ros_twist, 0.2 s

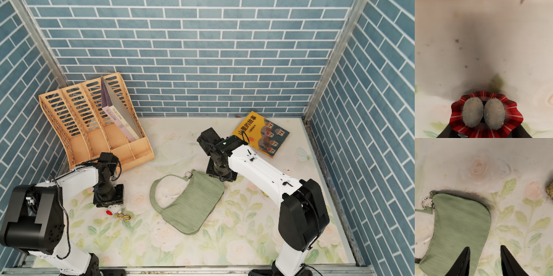R 316 -116 152, 30 -5 -95, -27 -96 -3, 36. L 259 298 27, 2 4 -100, 18 -98 -4, 48. Camera -127 -59 891, 64 0 -77, 0 -100 0

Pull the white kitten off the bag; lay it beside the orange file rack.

right_twist: {linear: {x: 0.004, y: -0.005, z: 0.002}, angular: {x: -0.02, y: 0.00, z: -0.05}}
right_gripper: {position: 0.035}
left_twist: {linear: {x: -0.004, y: 0.000, z: -0.001}, angular: {x: -0.01, y: 0.00, z: 0.00}}
left_gripper: {position: 0.075}
